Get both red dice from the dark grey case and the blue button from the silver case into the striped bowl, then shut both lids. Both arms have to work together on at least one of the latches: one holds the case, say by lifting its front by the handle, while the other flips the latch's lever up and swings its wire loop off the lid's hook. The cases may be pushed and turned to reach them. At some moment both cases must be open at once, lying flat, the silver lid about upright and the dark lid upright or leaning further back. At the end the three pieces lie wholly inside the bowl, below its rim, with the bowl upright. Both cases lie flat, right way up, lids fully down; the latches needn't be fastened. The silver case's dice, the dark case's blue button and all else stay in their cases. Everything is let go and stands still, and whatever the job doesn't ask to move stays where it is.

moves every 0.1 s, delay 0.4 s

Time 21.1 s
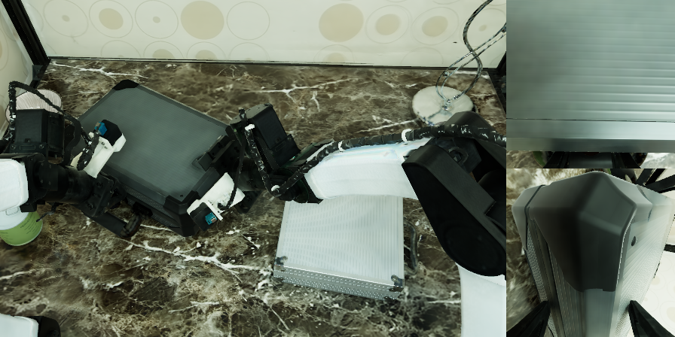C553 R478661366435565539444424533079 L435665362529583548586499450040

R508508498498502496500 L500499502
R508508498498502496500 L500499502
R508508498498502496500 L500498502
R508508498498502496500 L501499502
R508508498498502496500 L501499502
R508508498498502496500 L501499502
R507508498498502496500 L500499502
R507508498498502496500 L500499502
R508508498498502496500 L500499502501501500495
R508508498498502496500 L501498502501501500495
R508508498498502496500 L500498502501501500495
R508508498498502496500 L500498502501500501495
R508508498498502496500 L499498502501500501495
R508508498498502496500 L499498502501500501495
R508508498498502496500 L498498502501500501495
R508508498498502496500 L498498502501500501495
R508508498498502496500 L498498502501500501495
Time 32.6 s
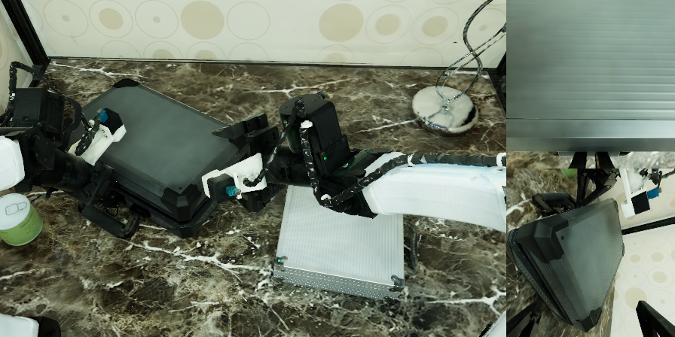C553 R486640359421546542481418554094 L435659361526587541586499448009

L508461516511501495492
L509461516511501495492
L508460518511501495492
L508460518511501495492
L508463518511501495492
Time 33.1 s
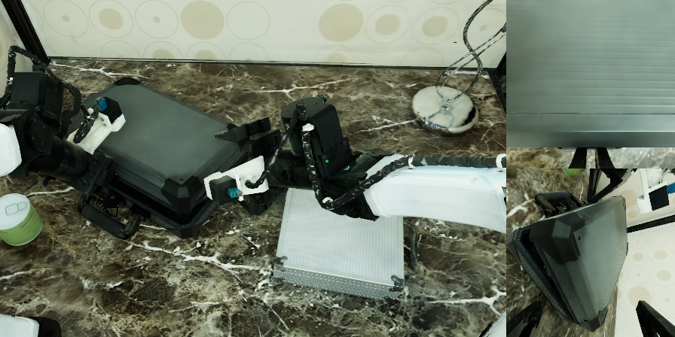C553 R487641359422546542482419556094 L435654362525588539586498449009

L507466517511501495492
L507468516511501495492
L507469516511501496492
L507469516511501496492
L507469516511501495492
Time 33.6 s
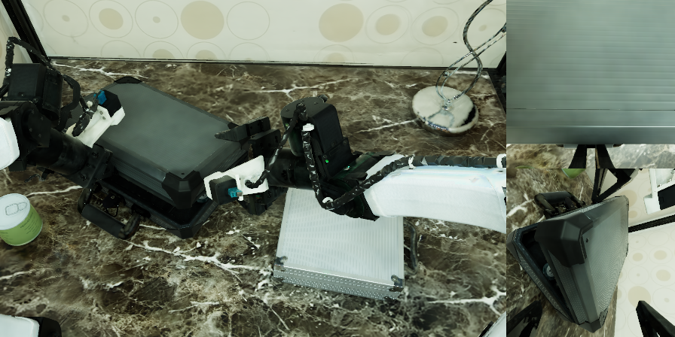C553 R487641359422546542482419556094 L436651363526588540586498449009

L506471515511501496492
L506475514511501496492
L506479513510501496492
L505484511509501497492
L503489510507501498492
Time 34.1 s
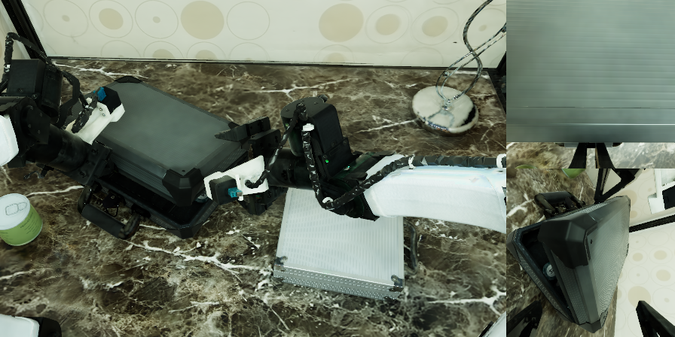C553 R487641359422546542482419556094 L436649363526588540586498449009

L503492508505501498492
L502495507504501499492
L502496506503501499492
L502497506503501499492
L501497505
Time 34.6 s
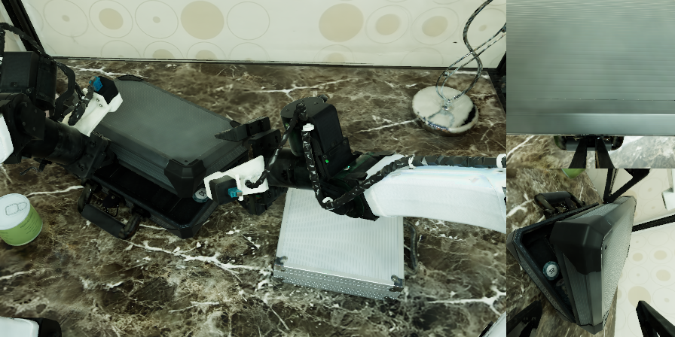C553 R487641359422546542482419556094 L437645365528585545586499449009

L501498504
L500499503
hold
hold
L499503499
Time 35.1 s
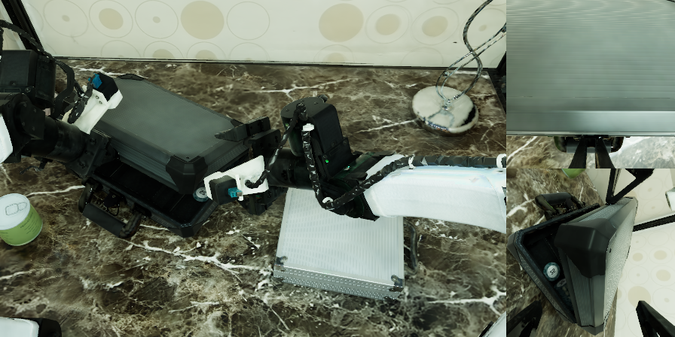C553 R487641359422546542482419556094 L438644366529583547586499449009

L499504498
L499505497
L498506496497500502492
L498506496497500502492
R494503504 L498506496497499502492
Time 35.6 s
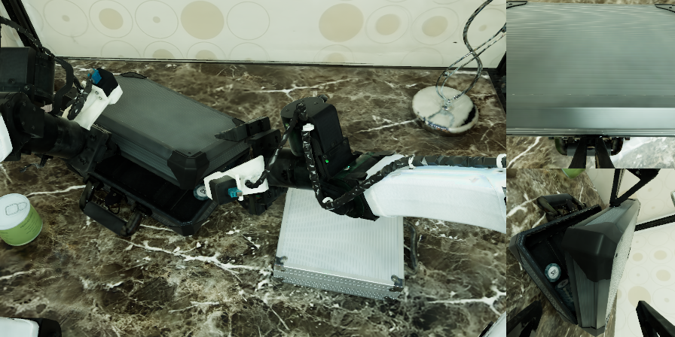C553 R487641359422546542482419556094 L438643368531582549585499448009

R487506507501501500500 L498506496497500502492
R477511512 L497506496
R469515518 L497506496
R466514519 L498506496
R467511518 L498505497
R475504516501502501500 L497505497
R482498514 L497505497
R488494511 L498505497
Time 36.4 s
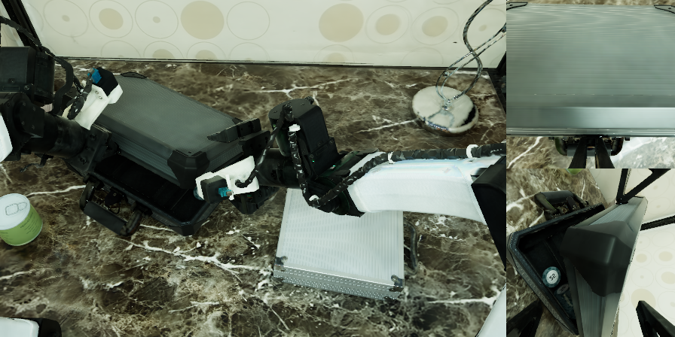C553 R482646362422547541481420556094 L438642368531582549585499448009

R491496508 L498505496
R494502506 L498505496498499501522
R495506504497502499500 L498505496498499501522
R496508504497502499500 L498506496498499501517
R496505504 L500508494496499500500
